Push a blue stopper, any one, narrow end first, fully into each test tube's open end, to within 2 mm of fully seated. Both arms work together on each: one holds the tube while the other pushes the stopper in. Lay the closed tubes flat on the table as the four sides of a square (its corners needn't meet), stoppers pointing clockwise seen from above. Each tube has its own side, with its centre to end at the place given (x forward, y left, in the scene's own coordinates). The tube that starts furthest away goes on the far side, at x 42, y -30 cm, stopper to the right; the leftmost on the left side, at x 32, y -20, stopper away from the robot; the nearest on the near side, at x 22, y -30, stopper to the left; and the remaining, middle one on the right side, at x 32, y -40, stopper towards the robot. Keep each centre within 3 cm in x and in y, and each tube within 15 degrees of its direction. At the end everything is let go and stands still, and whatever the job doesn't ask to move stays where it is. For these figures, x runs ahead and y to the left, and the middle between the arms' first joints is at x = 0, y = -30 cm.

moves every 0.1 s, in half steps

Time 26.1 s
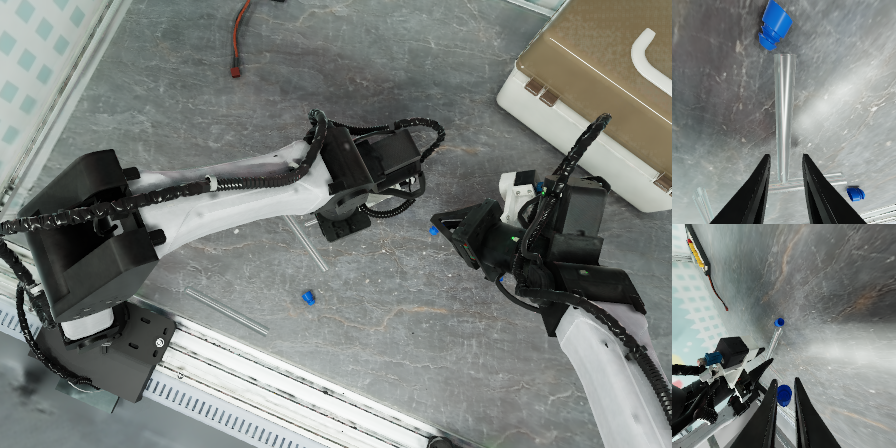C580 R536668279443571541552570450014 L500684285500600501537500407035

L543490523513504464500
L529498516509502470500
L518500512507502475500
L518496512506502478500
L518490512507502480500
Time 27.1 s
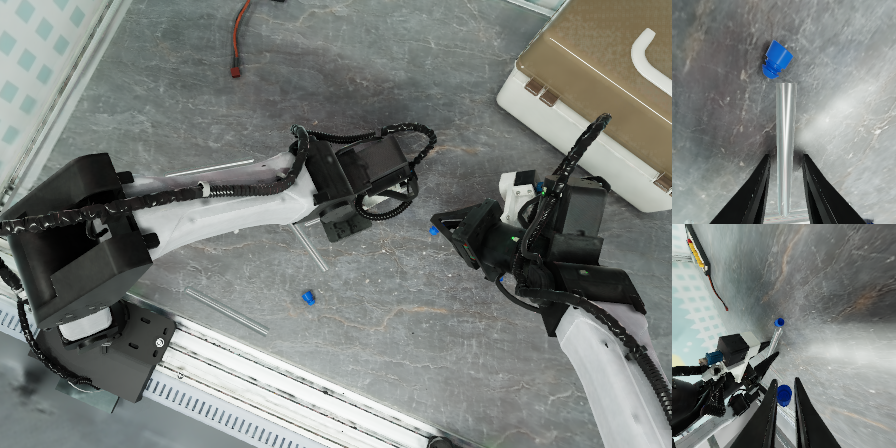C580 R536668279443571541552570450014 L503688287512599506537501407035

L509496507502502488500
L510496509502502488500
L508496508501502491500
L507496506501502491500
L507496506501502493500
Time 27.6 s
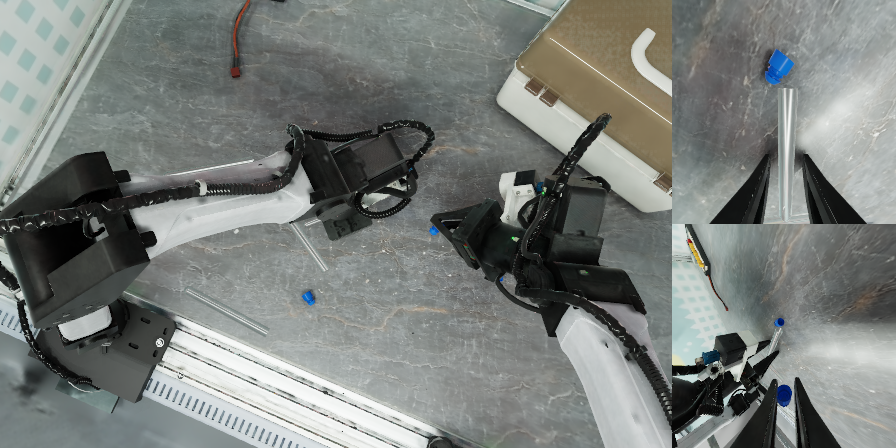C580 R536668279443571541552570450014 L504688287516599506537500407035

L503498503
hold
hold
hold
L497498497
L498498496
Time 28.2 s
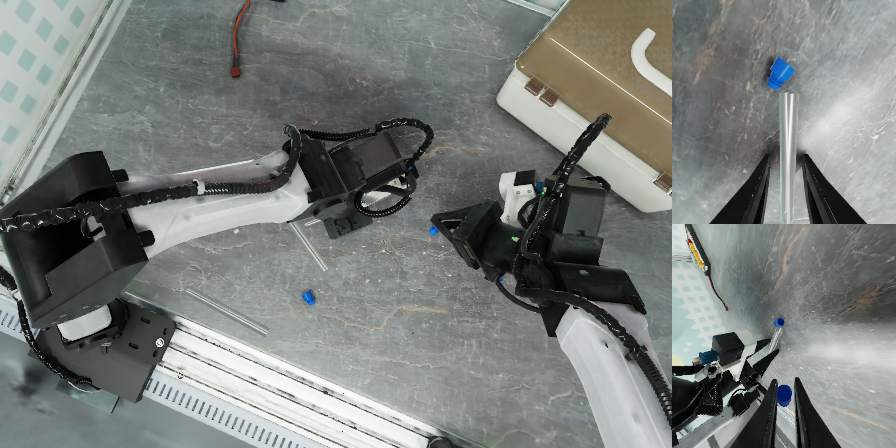C580 R536668279443571541552570450014 L505688288518598507536500407035

L498498496499500503464
L497498497499500503464
L498498496499500503486
L497498497499500503487
L499498498501500502487
L499498498501500502487
R495500504501504502490 L499486498
R492500508502508504490 L499474498
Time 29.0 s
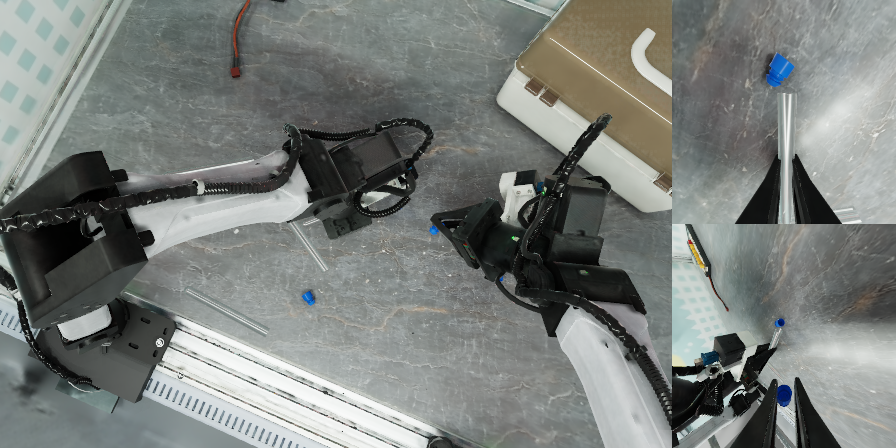C580 R536668279443571542551570450014 L504688288516598506536499407013

R480500515508518509490 L500446500500500500490
R472500521512526512490 L503420501
R463494531519534514490 L500406496494498492490
R461484545524540516490 L493408490486498488490
R463478555531544515490 L477434477472496486490
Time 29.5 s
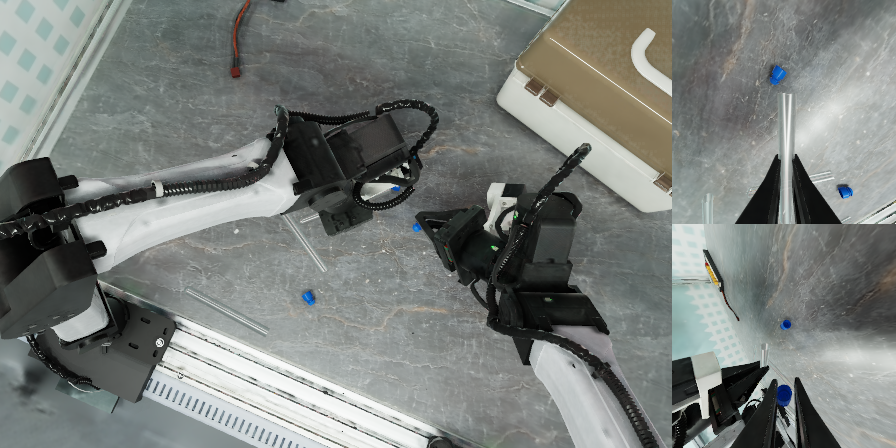C580 R530670280446565554537576446014 L504675287519598502537495407013

R467474560533548516490 L468458472463494485490
R467470560534546514490 L464470463458494483490
R470470557533542512490 L464480457458496483490
R481474547526534510490 L477484462465500485490
R486486534518524507490 L487486469472502486490
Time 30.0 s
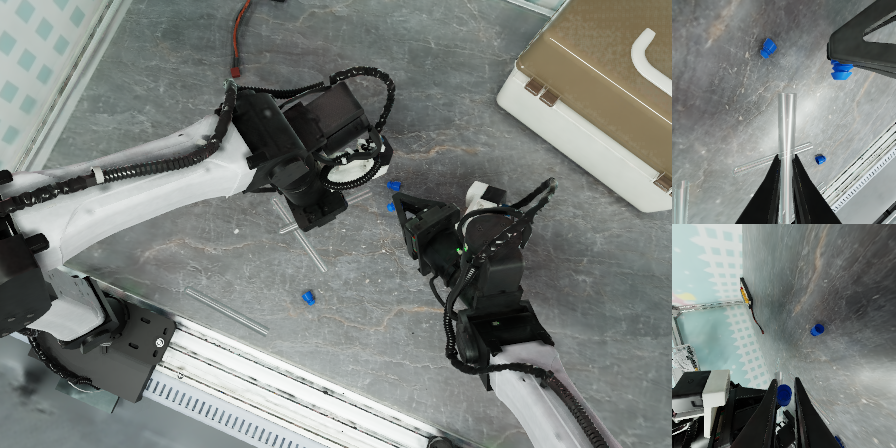C580 R522666287454551573520586453014 L497670282527595482540472413013

R490496522511516504490 L493486473477502486490
R483504512507510501490 L490488476479500487490
R481510506504506500490 L489486479482500488490
R484514503504506498490 L493488483486500488490
R485514500501504497490 L494488485487500490490
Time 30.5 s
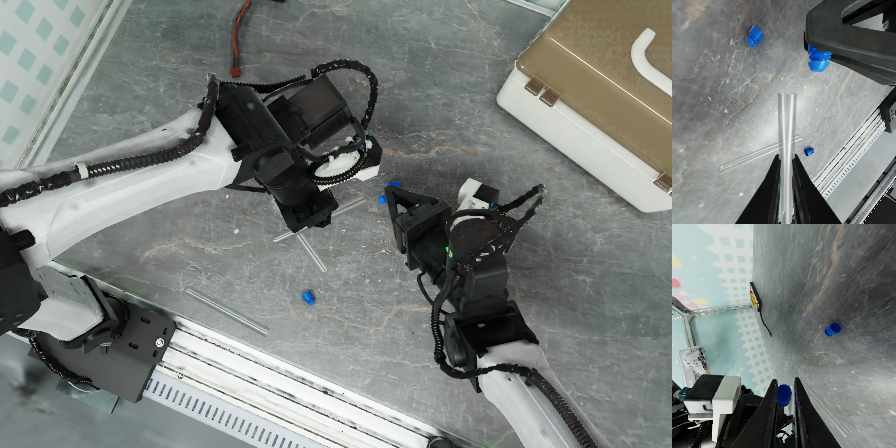C580 R519665289456546577516588456014 L495668279532591472540460417013

R484514498501502497490 L494490485487500490490
R486514497 L494490487490500491490
R491514499 L495492489492502492490
R496516500 L499494492495502493490
R498516501 L499496494496502495490
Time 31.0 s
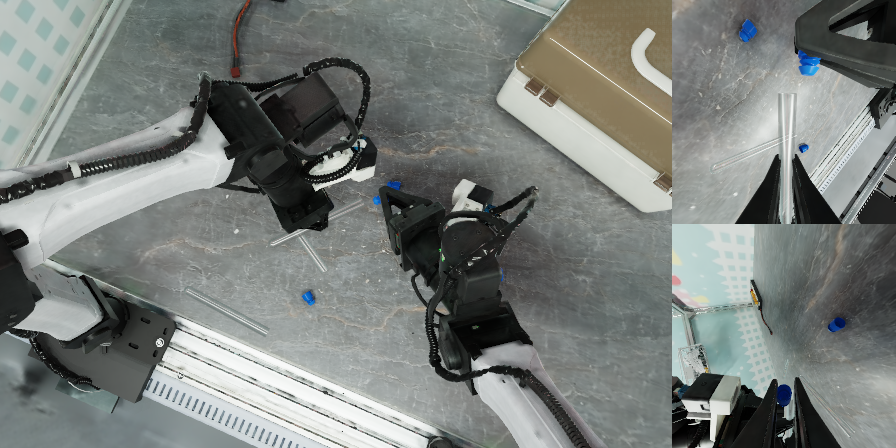C580 R517664289455546577516589457014 L494668278534589468539456419013

R498516501 L498496496
R497516499 L498496496
R497514499 L498498496
R500508500
hold
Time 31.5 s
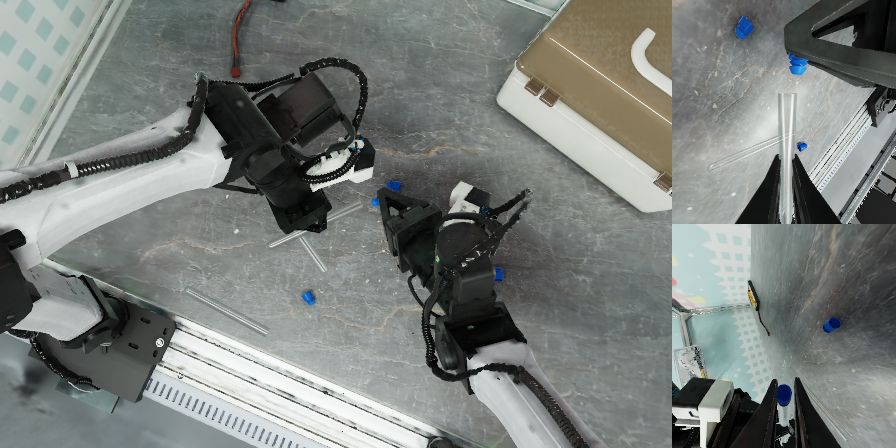C580 R517666288456547577517588456014 L494667277535588467538454420013

hold
hold
hold
hold
R495504504500494500490
R491504508500488500490
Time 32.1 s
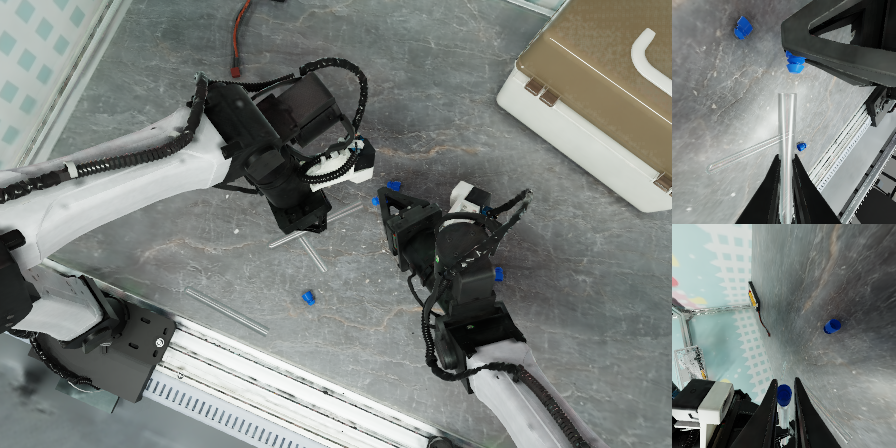C580 R517667289457547577517588456014 L494667277535587466538454420013

R488504512500484500490
R488492512503486501490
R491482515504490500490
R496482511504494500490
R498484510504494500490
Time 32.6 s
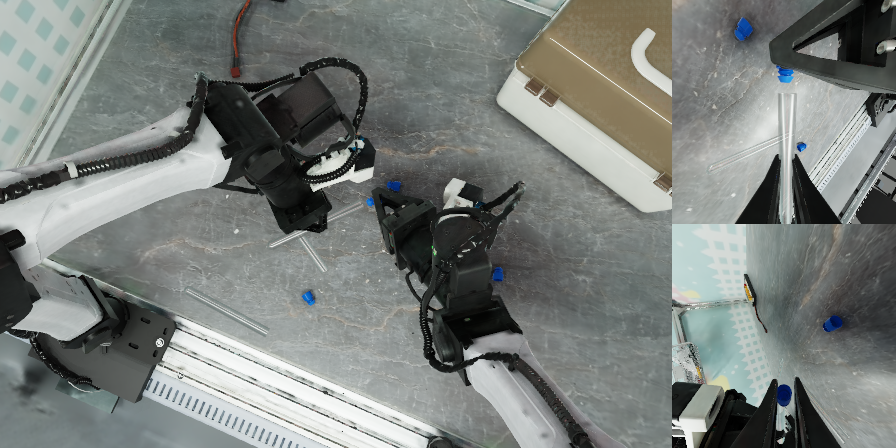C580 R515668289453547574519588456014 L494667277535587467538454420013

R499488507504494498490
R499488509504496498490
R499490507
R500494504
hold
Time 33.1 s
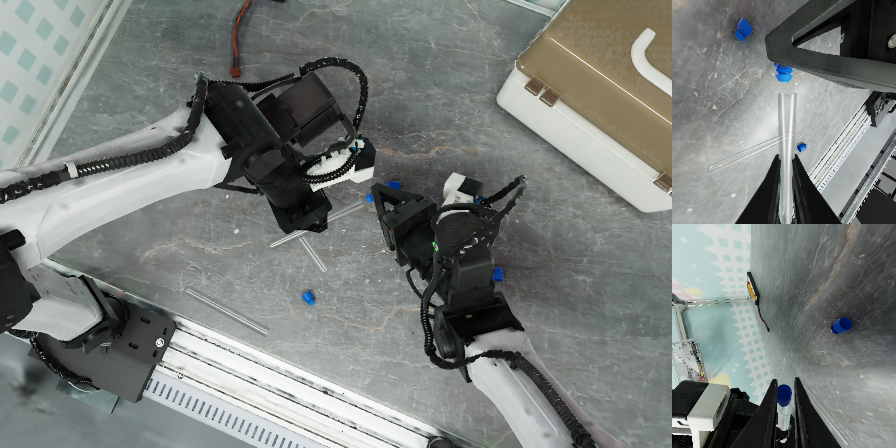C580 R515667290452546574520588458014 L494667277535587467538454420013

hold
hold
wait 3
R494498496501498502490
R488498492501496502490
R480498489501494502490
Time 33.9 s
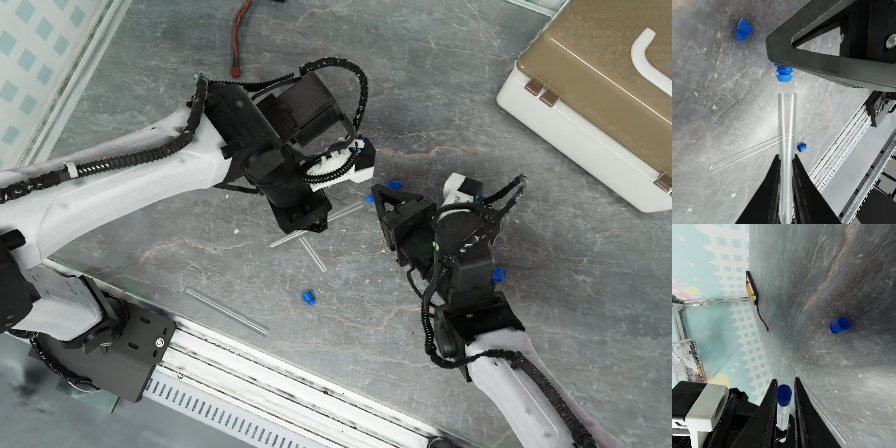C580 R515667290451547574520588457014 L494667277535587467538454420013

R475498487500492500490
R477498488500494500490
R476498489500494500490
R480498489
R480496489501494502490
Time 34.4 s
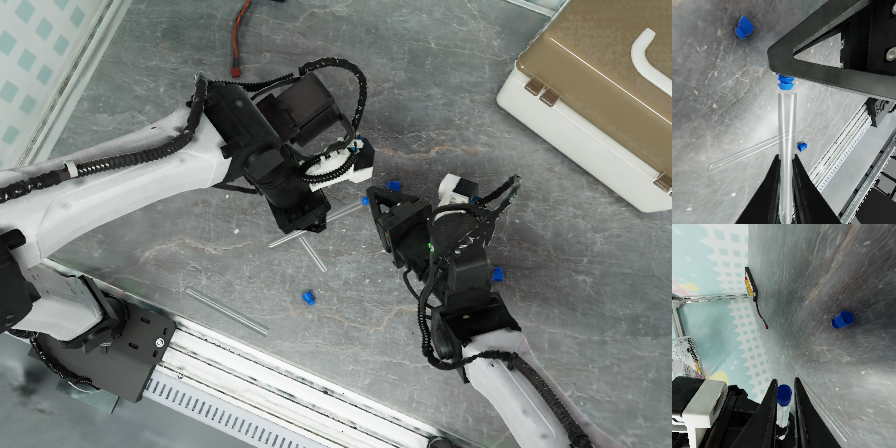C580 R513667289450547573521588458014 L493668277535588466538454420013

R474498485501492502490 L511494506504500494490
R468498481500488504490 L523490512506500489490
R454498470496480506490 L539480525513500479490
R447500464495476509490 L553474532515500474490
R443502459493472509490 L562468537519502468490
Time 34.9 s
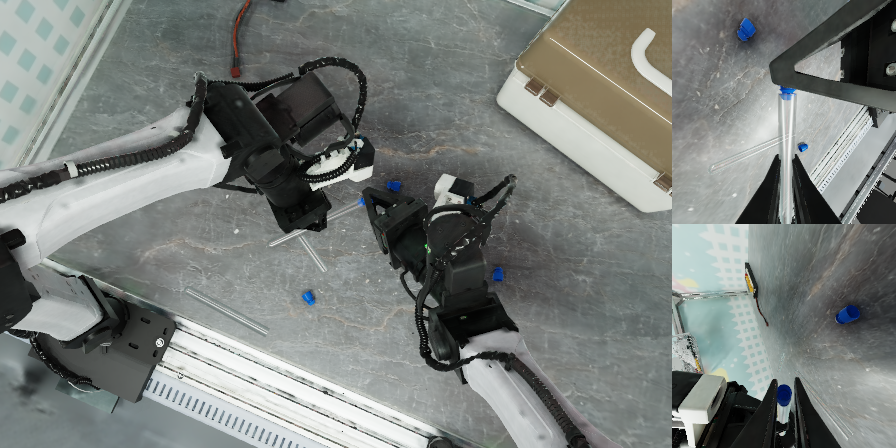C580 R511667289449547572521588458014 L494668278535588467538455420013

R443502459493472509490 L562468537519502468490
R436502453493470509490 L568462542522502464490
R432502449492466512490 L574458546523502462490
R426502445490464513490 L580456548524502459490
R427504442490464513490 L580452550526502458490
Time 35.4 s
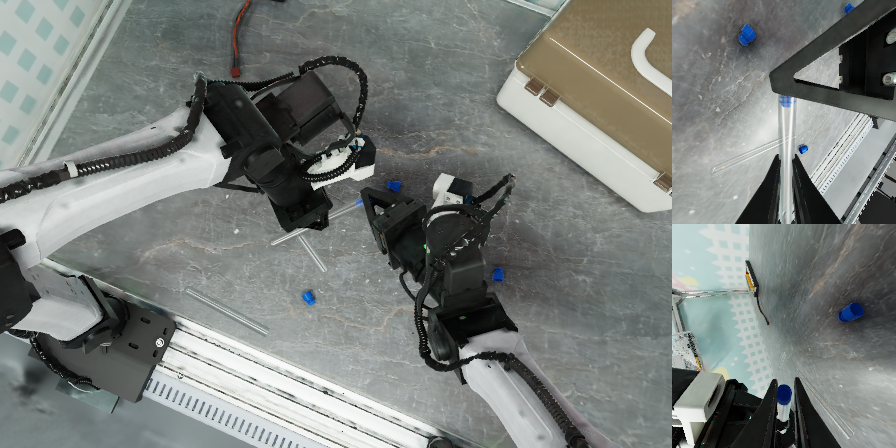C580 R511667289448546572521589459014 L494667278536588468538455419013

R424504439490462513490 L586450552527502456490
R420504436488460514490 L589446555528502453490
R417504434488458514490 L593444558529502451490
R414504432487456516490 L596442561531502450490
R414504432487456516490 L596442561531502450490
R414504432487456516490 L596442561531502450490
R414504432489456516490 L596442561531502450490
R414504432489456516490 L596442561531502450490
R414504432487456516490 L596442561531502450490
R414504432487456516490 L596442561531502450490
R414504432487456514490 L596442561531502450490
R414504432488456514490 L596442561531502450490
R436504447491468510490 L574454544523502462490
R456502463494478507490 L549468529515502474490
R458502464494480507490 L546470526514502477490
R478502479497490503490 L523484512508502488490
R497502493500500500490 L500496496500502500490
R500502496499502498490 L497498493498502501490
R500502496499500498522 L497498493
R499502494500500500522 L498498494
R498502494500500500517 L498498494
R498500494 L498500494
R498500494 L498500494
R498500494 L498500494
R506494484 L498500494
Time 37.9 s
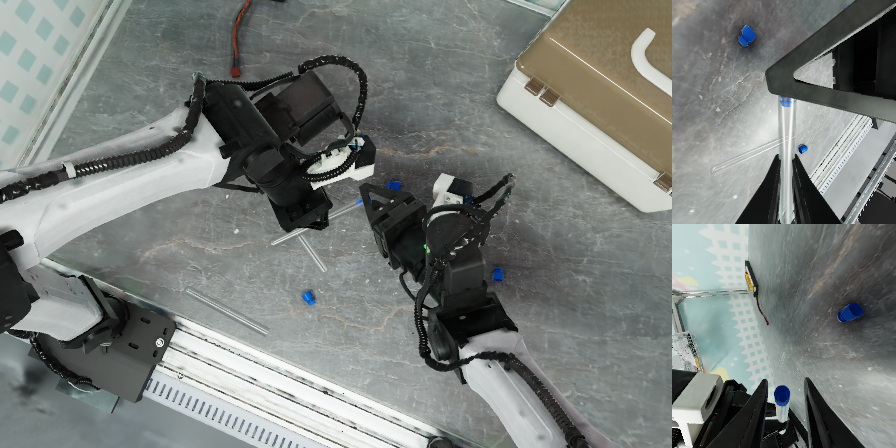C580 R511667288448546572521588458034 L494667278536587468538455419013

R512488473 L498500494
R530478454497496497500 L502502499499504503490
R545470443493492494500 L508504508502506504490
R558486442482484488500 L524506525509514505490
R561512443471476482500 L538512542514522507490
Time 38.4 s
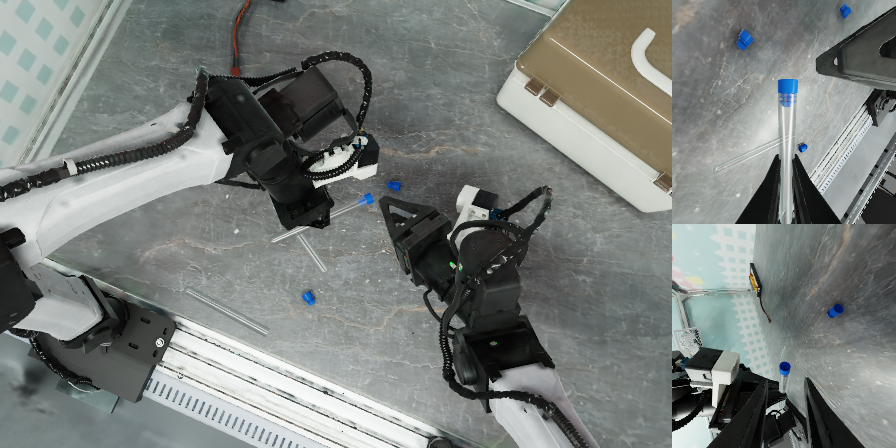C580 R519661282448549570525587458034 L496666280535588468534456417013

R555540441460466474500 L547524558520530511490
R549542442458460473500 L544532562523534514490
R546538439459458470500 L542534562526536515490
R548542434459456470500 L542534562526538515490
R548550429457456466500 L540536563528540514490
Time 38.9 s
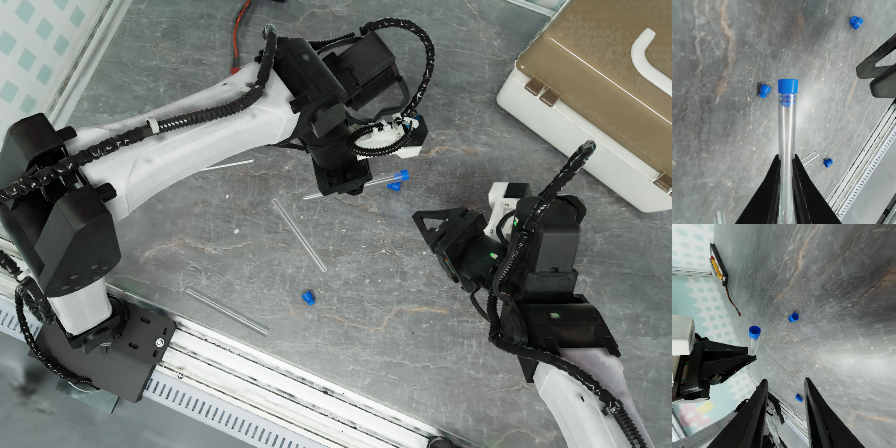C580 R531664277449570550549571450034 L508668292528592474517469407013

R551552426457456466500 L540538563528540514490
R553546425459456465500 L538540562528540514490
R558542427462458462500 L539540564527540512490
R561540430465460460500 L538540562529540511490
R564538431467460458500 L536542563529540511490
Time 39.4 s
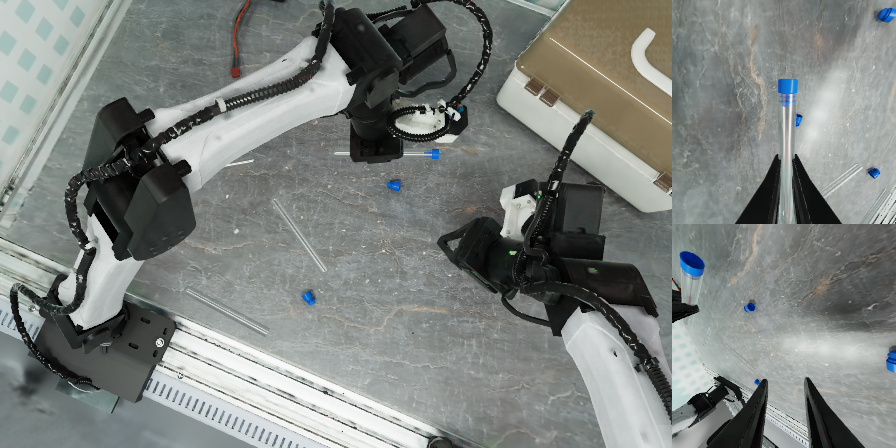C580 R542670269458588525574548454034 L519671306523596485494486401013

R565536433468462457500 L529550553528540510490
R568534436470462456500 L523558544528540510490
R567532438475462456500 L510570528525536509490
R565528444476466460500 L509570520524532505490
R553522451481472467500 L507564517520526502490
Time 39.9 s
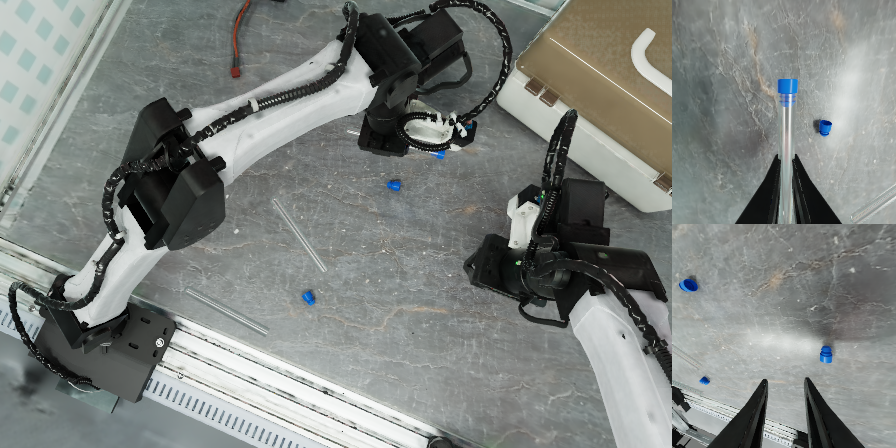C580 R553675262479597509592523469034 L522678311518598493472498404013

R547520458484478472500 L509554516518518501490
R540518461483482477500 L512534519516514497490
R535518461484484479500 L514526518514510496490
R528518459483488481500 L510522513512508497490
R526518458485490485500 L509520511512506497490
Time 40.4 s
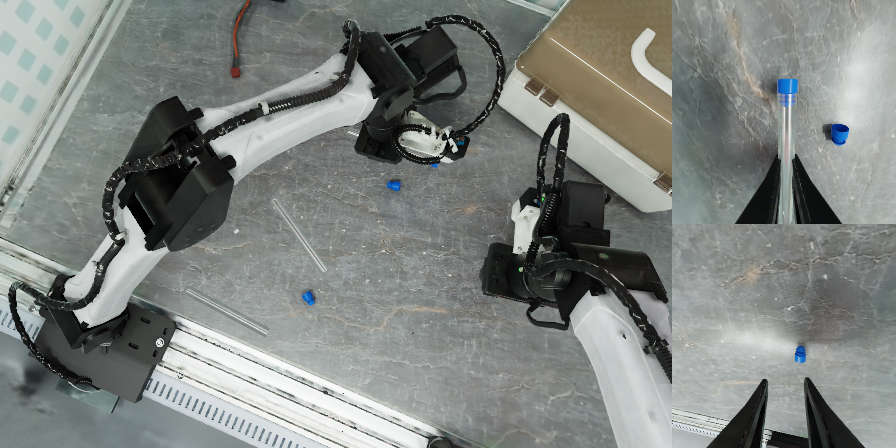C580 R559676259492599506597509479034 L523685312519598496464503407013

R519514463484492489500 L507516510510504498490
R518512466487492490500 L509510511510502498490
R520510470488492488500 L512504512510500498490
R519510468489494490500 L509506511508500499490
R514508472490498491500 L508506508506500499490
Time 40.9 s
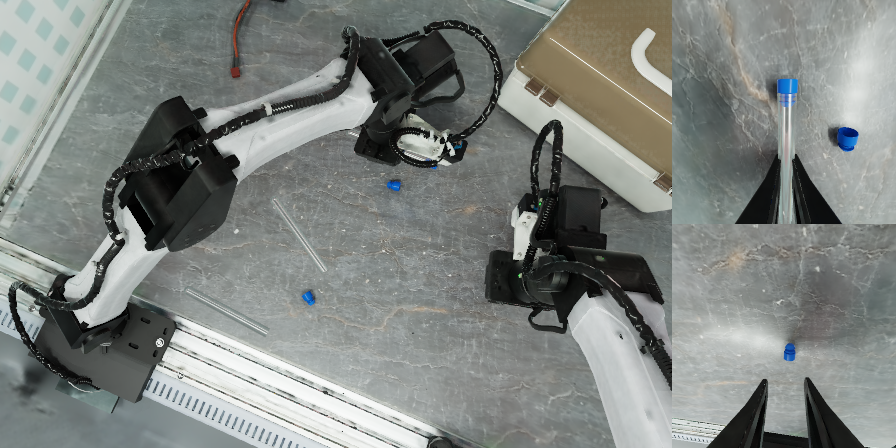C580 R561678257498600503599503484034 L523686312519598497463504407013

R509506476491500495500 L505506507506500499490
R507504480492500497500 L505506507507498501490
R506504478492500497500 L505506507507498501490
R504504479491502499500 L505504507506498499490
R504502479491502499500 L505502507
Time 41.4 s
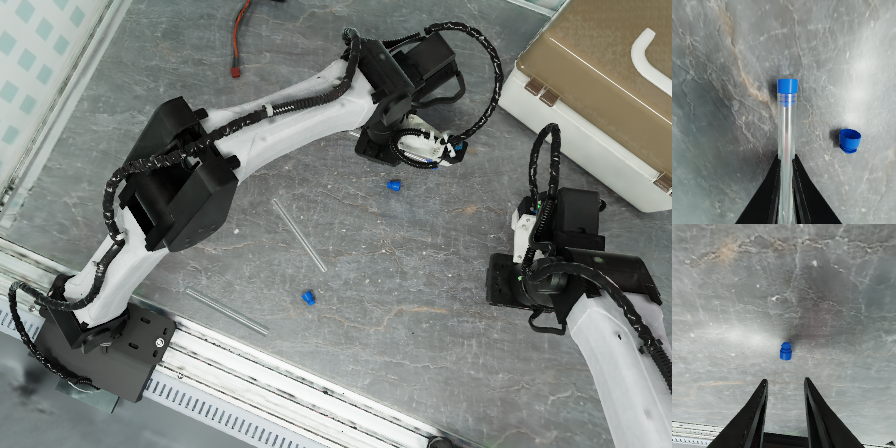C580 R562678256499600501599501485034 L523687312519598498462505408013

R502500484494502501500 L502502506
R502500488 L502500506
R499500492
hold
hold
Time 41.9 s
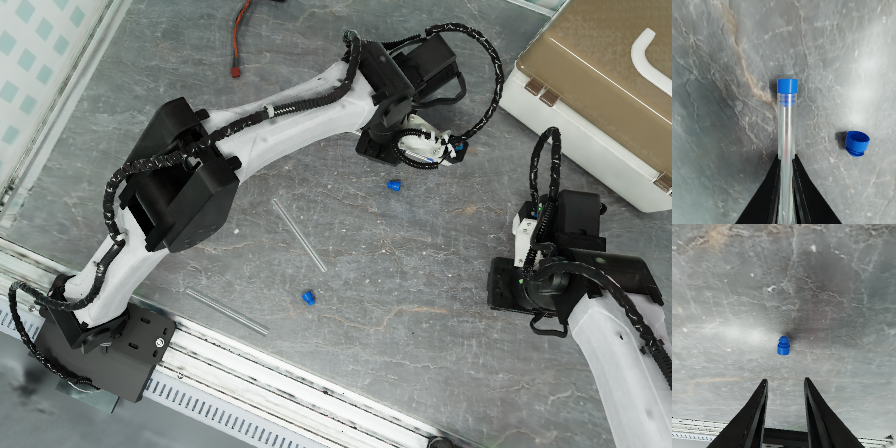C580 R562679254499600499599501484034 L524687313520598500463508408013

hold
hold
hold
L499498498498500501517
L499498498498500501517
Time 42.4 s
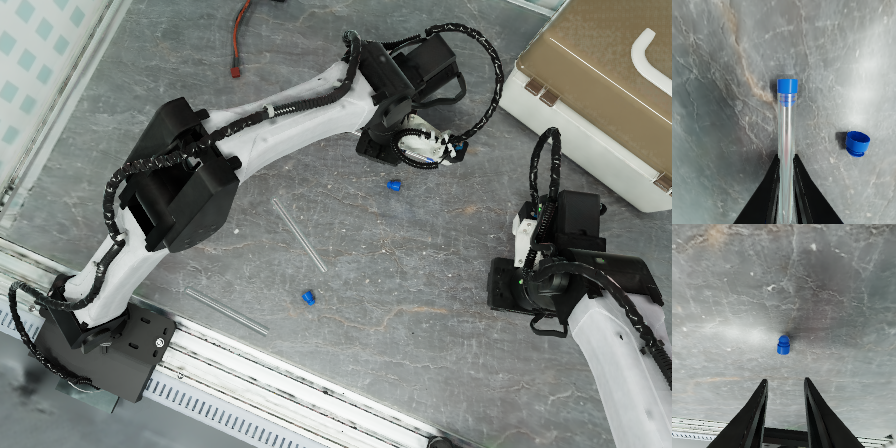C580 R562678254499600499599501484034 L524687313520598500463507407021

L499498498498500501515
hold
hold
hold
hold
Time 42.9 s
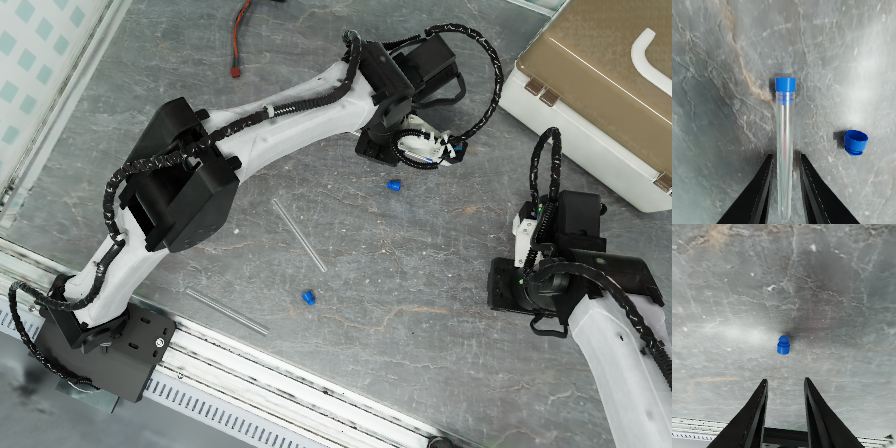C580 R562678254499600499599501484034 L523687313519598500463507407029

L503486501
L503474501
L502446499
L497422497500502500500
L476420480500508504500
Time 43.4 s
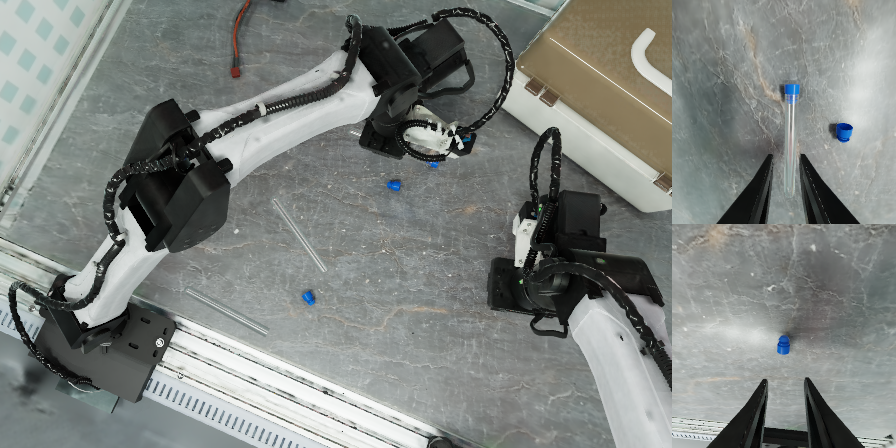C580 R562678254499600499599501484034 L525679314520598501463508407029

L456426463499514507500
L435454445498522512500
L425480437499530513500
L425504437500532515500
L429516441502534514500
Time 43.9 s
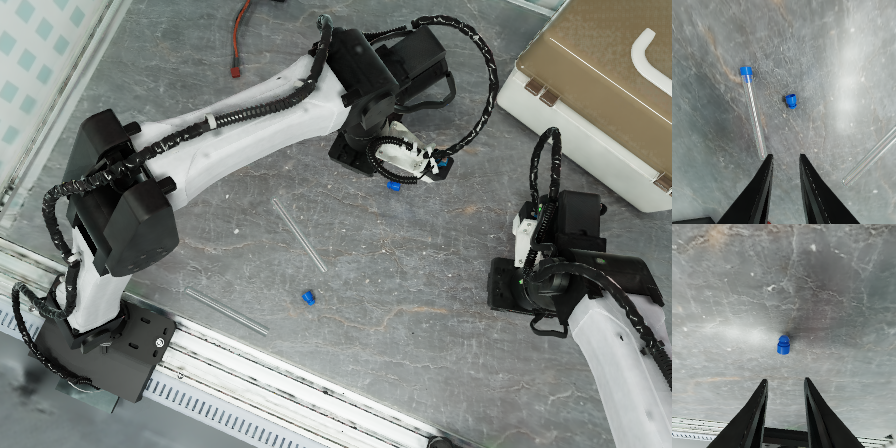C580 R562678254499600499599501484034 L512671303513599496452503412029

L434516448505534511500
L435510450508534509500
L436506452509536507500
L437506451509536507500
L439510454509534507500
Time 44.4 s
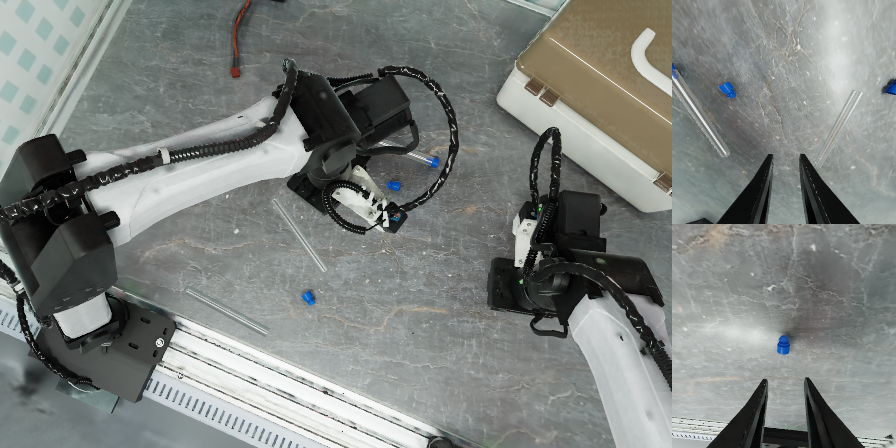C580 R562678254499600499599501484034 L498672290505600495436499423029

L457510471509526505500
L461512475509524505500
L465512480508522503500
L461514475507522506500
L464510476505520507500
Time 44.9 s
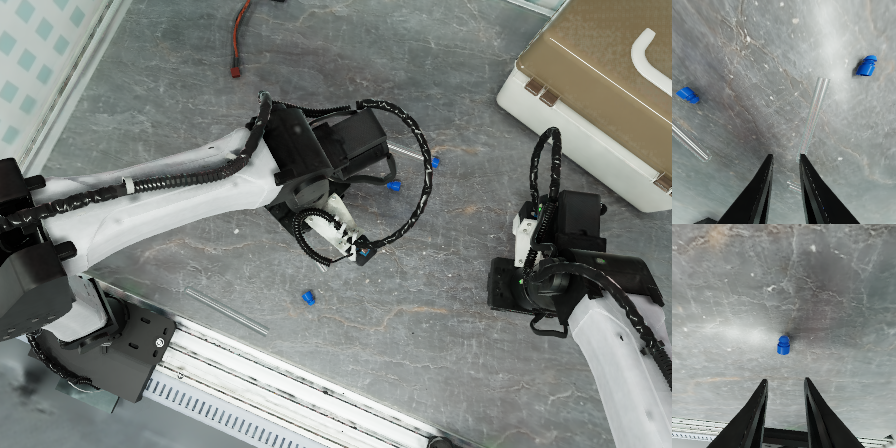C580 R562678254499600499599501484034 L491673284502600497427499432029

L470508480504516505500
L474510485504514505500
L476510489504512505500
L478510490504512505500
L478510490504512505500
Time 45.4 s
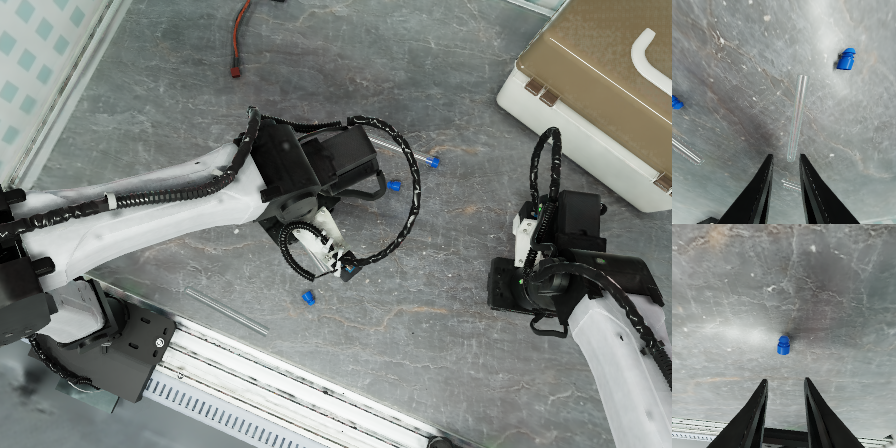C580 R562678254499600499599501484034 L487673281500600498423499436029

L478510490504510505500
L478510490502510506500
L482510495502508504500
L486510497502506504500
L488508498502506504500
